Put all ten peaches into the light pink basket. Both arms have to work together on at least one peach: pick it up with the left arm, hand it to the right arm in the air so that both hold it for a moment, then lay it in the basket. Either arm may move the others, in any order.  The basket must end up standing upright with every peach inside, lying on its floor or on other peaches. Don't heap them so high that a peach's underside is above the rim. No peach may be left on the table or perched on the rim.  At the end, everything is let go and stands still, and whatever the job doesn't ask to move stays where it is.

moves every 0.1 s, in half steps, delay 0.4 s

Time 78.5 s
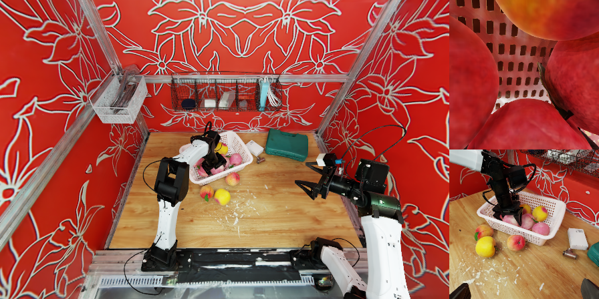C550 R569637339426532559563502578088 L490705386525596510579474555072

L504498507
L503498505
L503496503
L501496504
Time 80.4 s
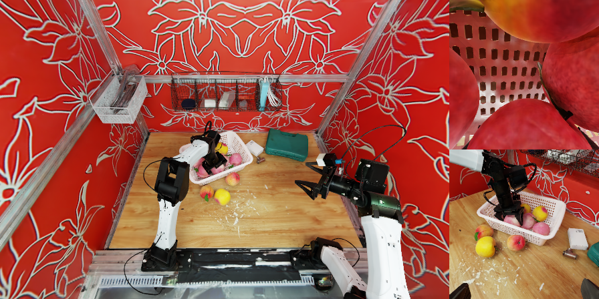C550 R569637339426532559563502578088 L491705387526596511579472555072

L489452488
L485432479501522504500
L482418469504544507500
L486418458507566513500
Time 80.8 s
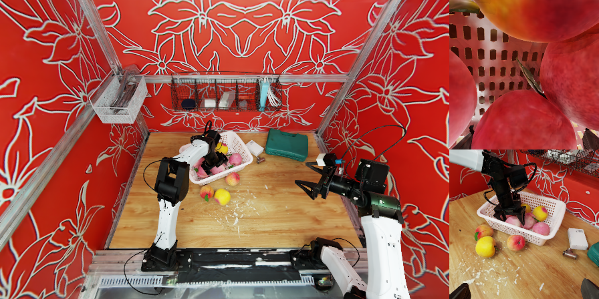C550 R569637339426532559563502578088 L491705388526596512579472554085

L486426450506580517500
L488434441505590519500
L489442439505594521500
L494454432506598523500
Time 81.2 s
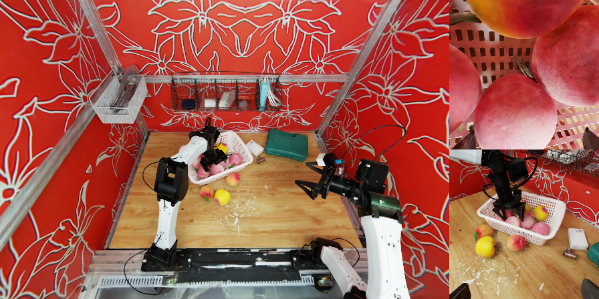C550 R569637339426532559563502578088 L490698388526596510585472545085

L495462427504600526500
L495464429506600525500
L496460433510598522500
L497462435511598522500
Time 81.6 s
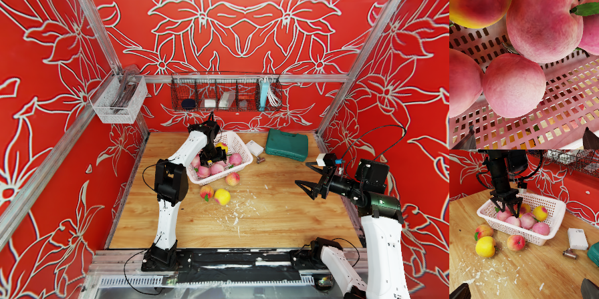C550 R569637339426532559563502578088 L490689384523597505597476507085

L497464435511598522500
L496474431510598522514
L496484431508596525514
L496488433508596525508
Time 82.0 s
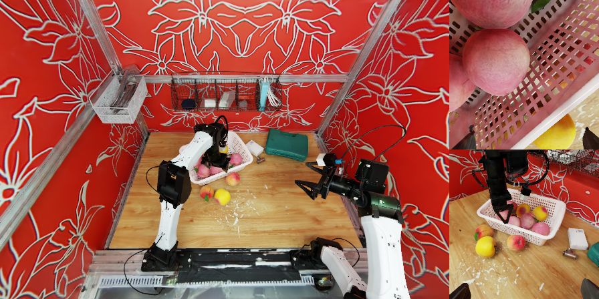C550 R569637339426532559563502578088 L492686376514599498591486461085

L499488438510596522500
L500488442510596522500
L501490446511596520500
L500496451513596519500
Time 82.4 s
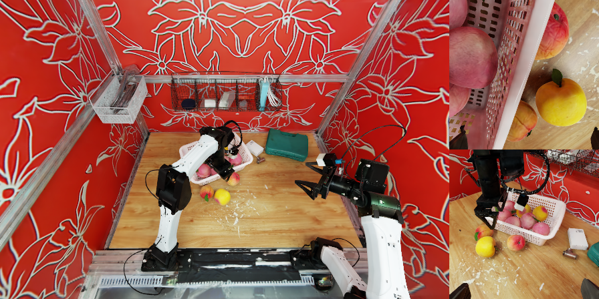C550 R569637339426532559563502578088 L495684368505600499564496423098

L501500452513596519500
L502506458513596519500
L505512462514596517500
L503526470512580516500
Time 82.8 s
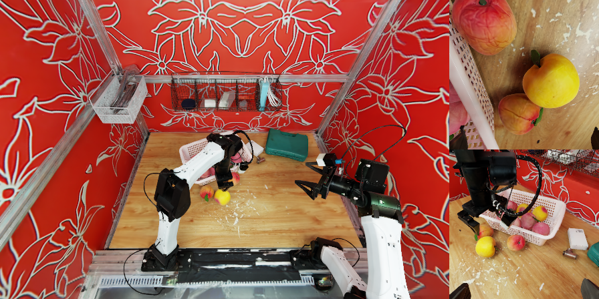C550 R569637339426532559563502578088 L498684359495600501521502402098

L501536479511566512500
L501522494510542508500
L498508499509524504500
L499492502508512500500
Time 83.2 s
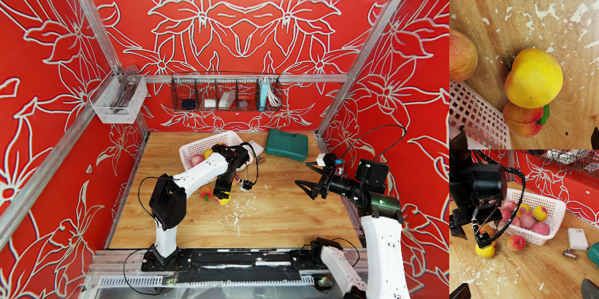C550 R569637339426532559563502578088 L500688351489599509475506403098

L495490497506506501500
L492490492
L489490488
L491492490
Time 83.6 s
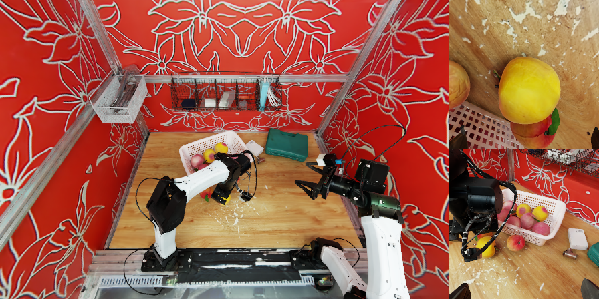C550 R569637339426532559563502578088 L501693349488598513455507411098

L494496493
L495500495
L495502497
L497502497
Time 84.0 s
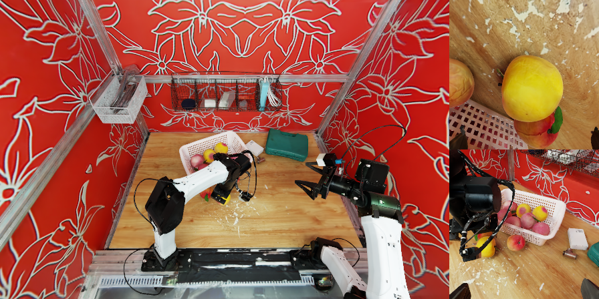C550 R569637339426532559563502578088 L501692349489598516453509412098

hold
hold
L498522499
L499546502
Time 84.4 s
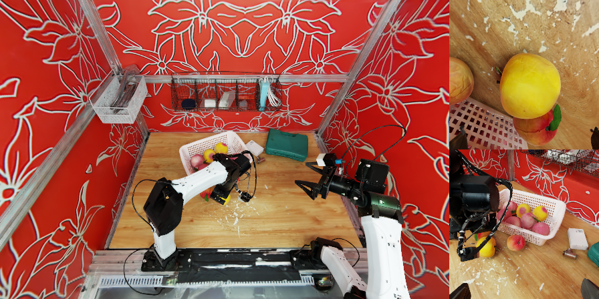C550 R569637339426532559563502578088 L500691349488598516453509412098

L499564506
L506570515
L510570522503500495500
L512570524
L512564524
L508560523
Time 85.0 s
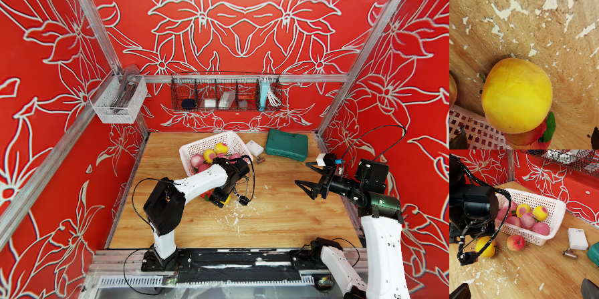C550 R569637339426532559563502578088 L498697347486598514453506412098

L507550521
L505544519
L504534516
L503528512
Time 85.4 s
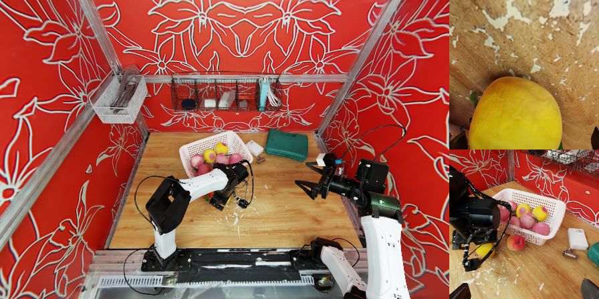C550 R569637339426532559563502578088 L499706348487598516452508413098

L500522510
L500522508
L498522507
L498522507
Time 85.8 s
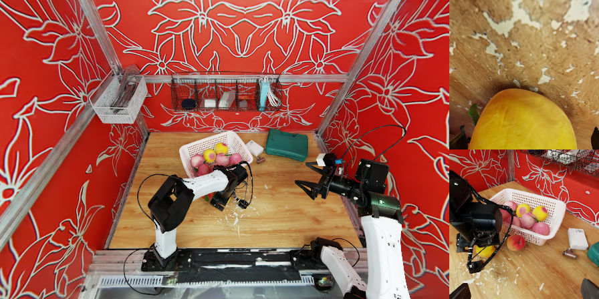C550 R569637339426532559563502578088 L499709349488598517452509413098

L497518505
L499510502
hold
hold
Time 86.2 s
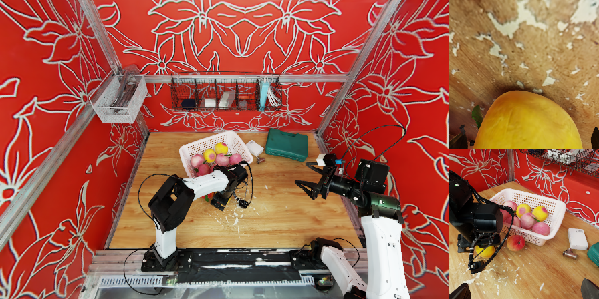C550 R569637339426532559563502578088 L499710350488598517452509413098

hold
hold
L500500498500500500460
L501500498500500500460
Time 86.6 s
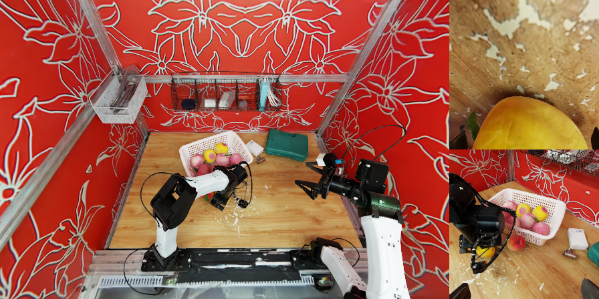C550 R569637339426532559563502578088 L499712351488598516452509412098

L501498498500500500460
L500496500500500500460
L502472500500500500460
L502450500500500500460
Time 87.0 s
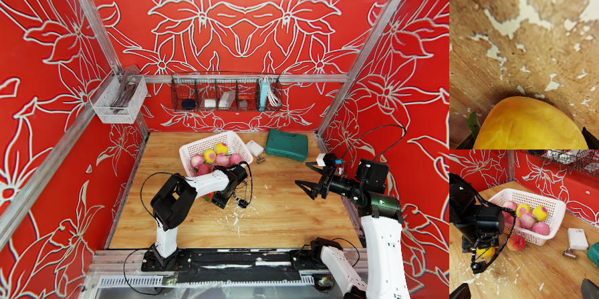C550 R569637339426532559563502578088 L499712351488598516452509412074

L500406502501494498490
L501366506504486493490
L492330510507472488490
L480310511508458484490
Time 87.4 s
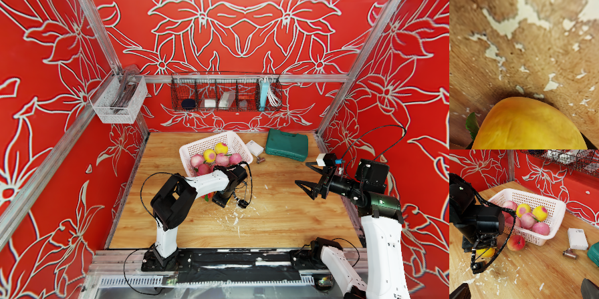C550 R569637339426532559563502578088 L499712350487598516452508412068

L454316523506450484490
L434332533503446485490
L406386556501444485490
L392436573499446486490
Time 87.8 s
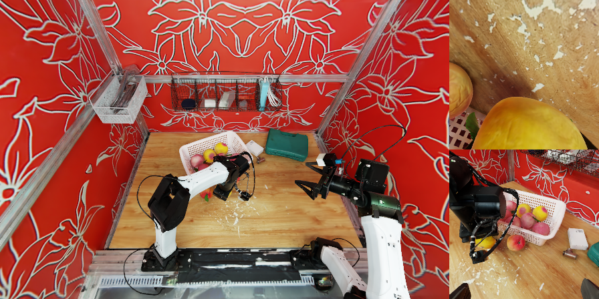C550 R569637339426532559563502578088 L500695354489598518458512410068

L389506585495448487490
L400544596498452484490
L423570599504454481490
L441582603511456479490
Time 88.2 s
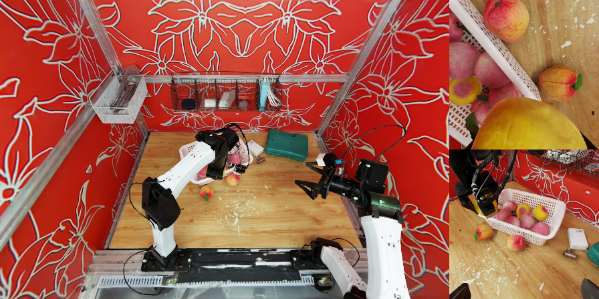C550 R569637339426532559563502578088 L490669365495597522485521403068

L466588589512466481490
L482586578513474485490
L499568562513484487490
L506554552514490488490
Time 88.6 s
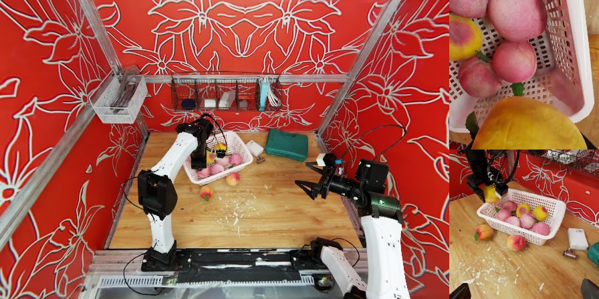C550 R569637339426532559563502578088 L470677380493598517514518403068

L508538541512494491490
L508530533511496493490
L508524525509496494490
L510522516505498495490
